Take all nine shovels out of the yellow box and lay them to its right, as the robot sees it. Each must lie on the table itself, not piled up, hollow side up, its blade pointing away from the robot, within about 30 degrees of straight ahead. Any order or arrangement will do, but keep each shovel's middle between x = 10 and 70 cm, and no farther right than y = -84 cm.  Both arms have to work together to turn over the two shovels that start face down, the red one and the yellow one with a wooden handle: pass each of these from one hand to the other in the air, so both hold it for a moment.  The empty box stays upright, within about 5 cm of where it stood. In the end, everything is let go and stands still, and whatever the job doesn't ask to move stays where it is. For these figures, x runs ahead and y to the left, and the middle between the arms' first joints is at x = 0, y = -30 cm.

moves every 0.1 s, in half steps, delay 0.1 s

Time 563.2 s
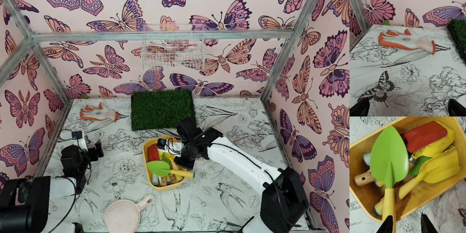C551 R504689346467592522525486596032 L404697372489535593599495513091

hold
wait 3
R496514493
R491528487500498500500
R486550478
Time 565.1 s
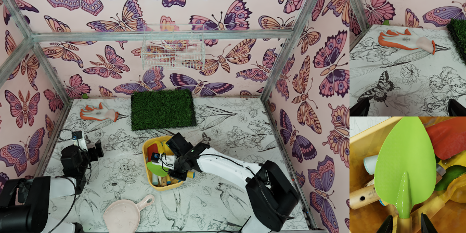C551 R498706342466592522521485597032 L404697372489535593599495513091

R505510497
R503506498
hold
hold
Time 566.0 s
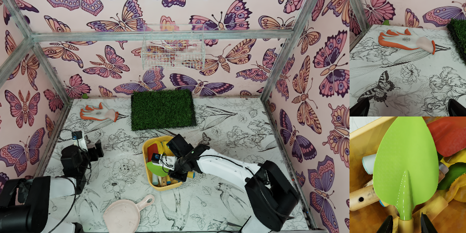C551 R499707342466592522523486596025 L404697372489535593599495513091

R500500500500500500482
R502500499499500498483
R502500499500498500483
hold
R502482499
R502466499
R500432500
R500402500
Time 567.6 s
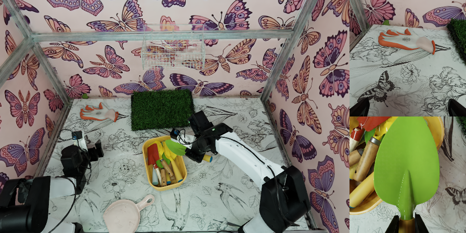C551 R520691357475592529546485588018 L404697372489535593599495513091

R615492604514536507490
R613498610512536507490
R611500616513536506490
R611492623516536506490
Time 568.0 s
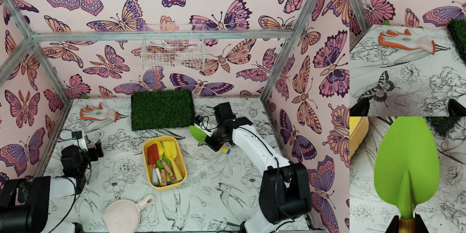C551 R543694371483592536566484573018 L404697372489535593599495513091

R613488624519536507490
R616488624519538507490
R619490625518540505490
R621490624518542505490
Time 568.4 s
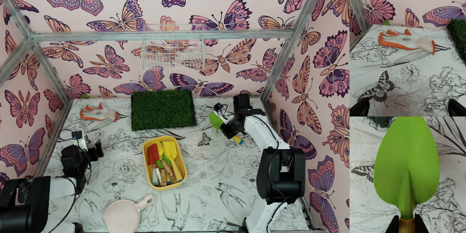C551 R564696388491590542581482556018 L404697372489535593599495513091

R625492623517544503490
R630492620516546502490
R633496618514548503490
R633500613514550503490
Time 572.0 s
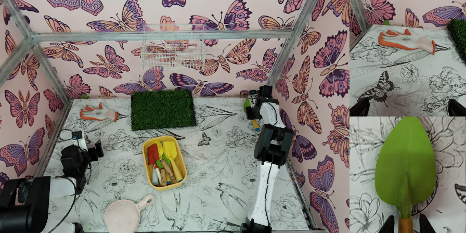C551 R609719426513588546598482506029 L404697372489535593599495513091

R497508492
R497490492
R498474494
R498436497506500498500
R499402503515500497500
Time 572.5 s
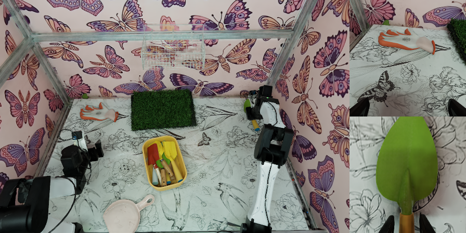C551 R609719425512589545598483507028 L404697372489535593599495513091

R483380489523500494500
R466352482531500492500
R430352463521494496500
R401364460511488498500
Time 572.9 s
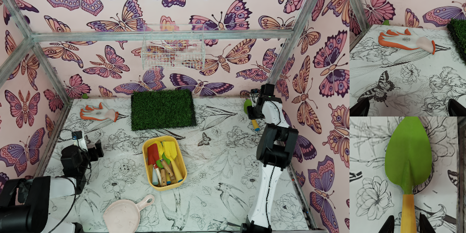C551 R607710420513587547598482505028 L404697372489535593599495513091

R370404445498484504500
R355446419483484507500
R354472400477486508500
R361474395477488508500
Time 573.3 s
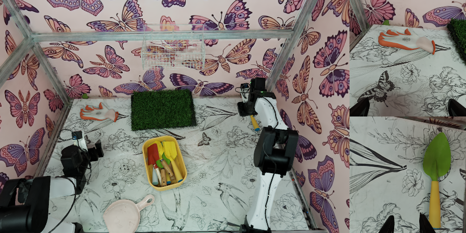C551 R587697412508588547598484514028 L404697372489535593599495513091

R364468396478490507500
R368462398480490506500
R367462397480490506500
R367468394478492507500
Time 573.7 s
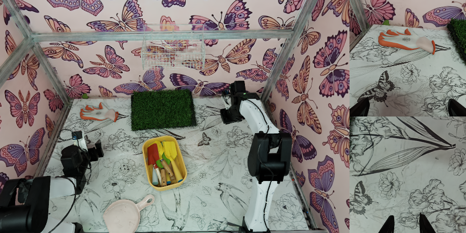C551 R564695398500594535597491524028 L404697372489535593599495513091

R368470391477492508500
R371472389477492508500
R372474386474492508500
R373476385474492508500
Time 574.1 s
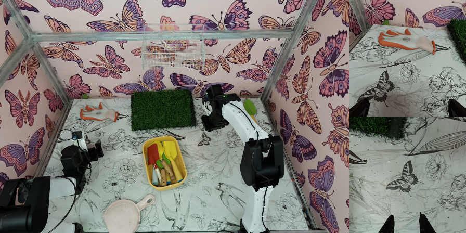C551 R541694384496597524595497532028 L404697372489535593599495513091

R377482390475492509500
R380482399478494510500
R395486414483496511500
R407492425487498509500
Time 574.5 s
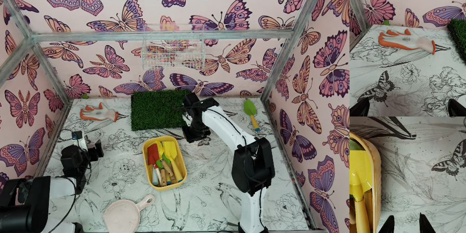C551 R520694369492599511592503538028 L404697372489535593599495513091

R425502437488500508500
R437506446489500505500
R455510458491500504500
R468512466491500501500
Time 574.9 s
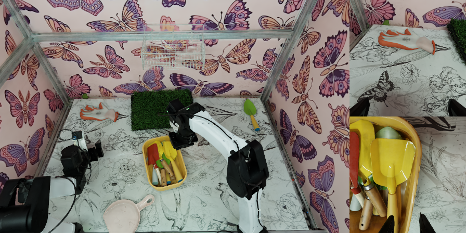C551 R507694360488599507591508540028 L404697372489535593599495513091

R483510475493500500500
R492508481493500500500
R497504485
R497504485
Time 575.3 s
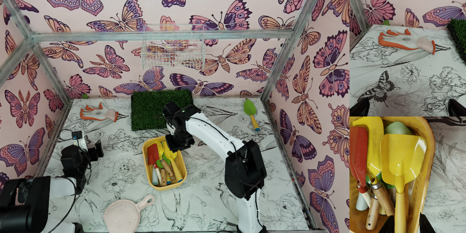C551 R505695359488599505592509539028 L404697372489535593599495513091

R497504485
R498504487
R498504487
R498504489
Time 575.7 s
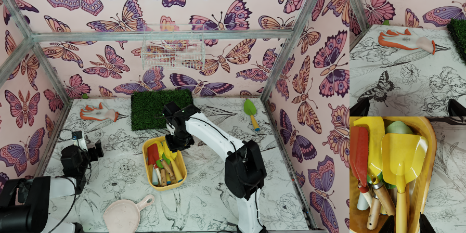C551 R504695358487599505592510539028 L404697372489535593599495513091

R499504491
R501502494
hold
hold
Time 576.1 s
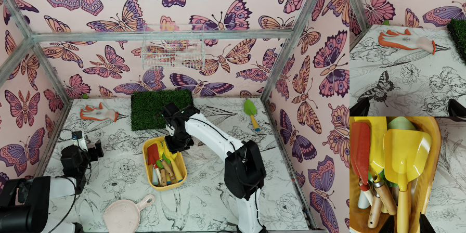C551 R504696357487599503591510539028 L404697372489535593599495513091

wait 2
R498514497
R493528490499500498500
R490546485496500498500
R481550489497500499500
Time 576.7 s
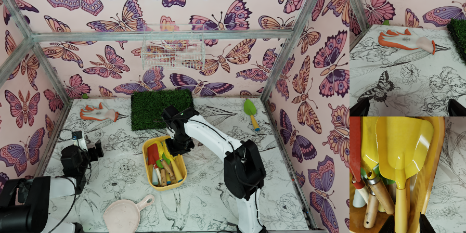C551 R505699354490599500592509539028 L404697372489535593599495513091

R481550496
R481548501
R484544506
R482540509505502504500
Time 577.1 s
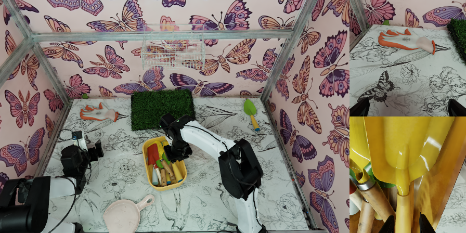C551 R504707351492600497591509540028 L404697372489535593599495513091

R484536513505502504500
R484532513505502504500
R487520513505502504500
R489510512505502504500
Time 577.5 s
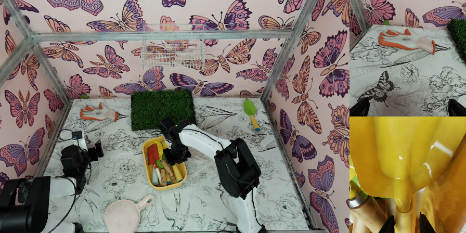C551 R503713351491600497592509539028 L404697372489535593599495513091

R489504509
R493502507
R494502506
R496502505
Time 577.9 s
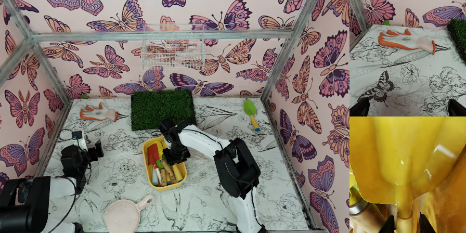C551 R502713352490600499592510539028 L404697372489535593599495513091

R495502503
R497502502
hold
hold
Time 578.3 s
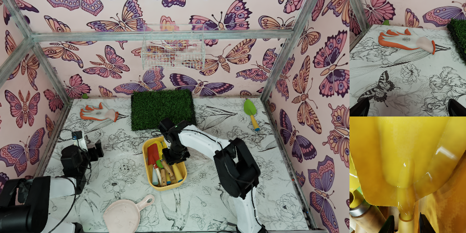C551 R501713353489599500592510539028 L404697372489535593599495513091

hold
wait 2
R500500500500500500471
R500500500500500500471
R502500499500500500483
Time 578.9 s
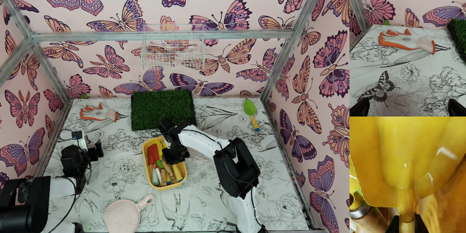C551 R501714353489599500592510539018 L404697372489535593599495513091

R502500499500500500483
R502500499500500500483
hold
R502482499 L500500500500500500460
R502464499 L500500500500500500460
R501430502 L500500500500500500460
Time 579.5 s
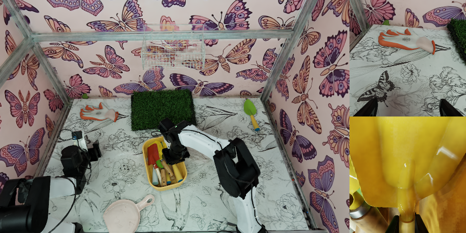C551 R501714353489599499592510539018 L404697372489535593599495513062

R499398503 L500500500500500500476
R506382506 L500500500500500500486
R517380501
R562400502501504494490
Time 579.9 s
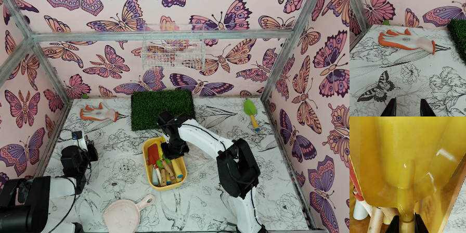C551 R500703354489599500592510539018 L404697372489535593599495513028

R600414506501508490490
R645438516504510485490
R670456524507512481490
R680474525506510477490
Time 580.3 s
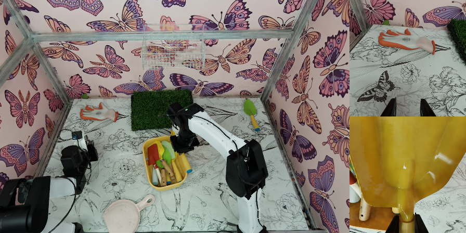C551 R514695356494600498594506533018 L404697372489535593599495513028

R679486523507508474490
R675490525508506476490
R675490525508504476490
R674486534511504476490 L517496496493498497500
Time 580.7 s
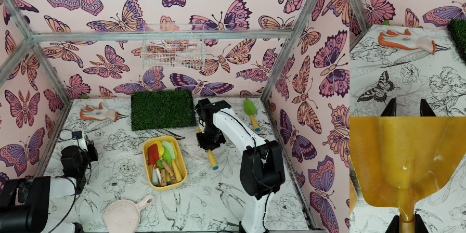C551 R543697359506600496597495523018 L404697372489535593599495513028

R673486536512504475490 L534492490488498493500
R674488534511502473490 L570480480477496487500
R674490534510502472490 L593468474469492482500
R674496534507504471490 L618470460453486476500
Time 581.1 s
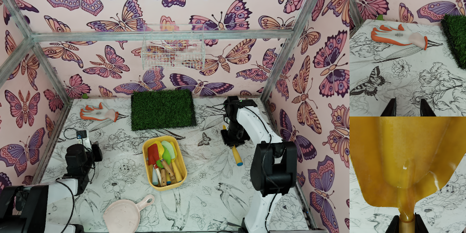C551 R570698364516599498598485515018 L413695371493540591599492511028

R673504536504504471490 L624486444437480474500
R661516537504504471490 L626504429423474474500
R649520540507504471490 L621514418417472476500
R614532535509500477490 L612530411416470479500
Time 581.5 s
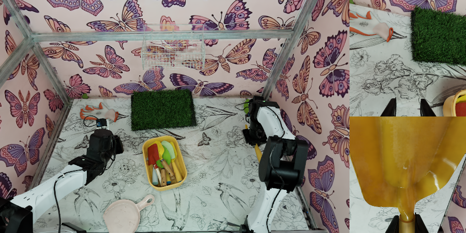C551 R596702367527596495596474509018 L440684369502558581597479512028

R587544533508496483490 L605542409417470483500
R554554527507496488490 L588550413427472488500
R531562518504496492490 L581546423441476491500
R519554514506496494490 L563542432454480492500
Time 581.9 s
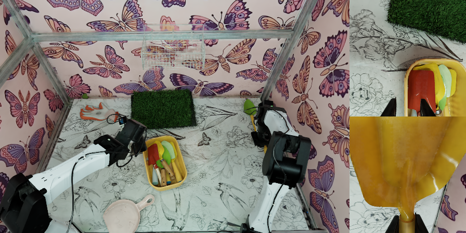C551 R607711369532595496594468508018 L463686361506582557593475527028

R519542514506498494490 L554536445462484494500
R519530514507498493490 L536526460473488496500
R519522514507500493490 L525520469479490497500
R517512511506500494490 L509512477486492500500
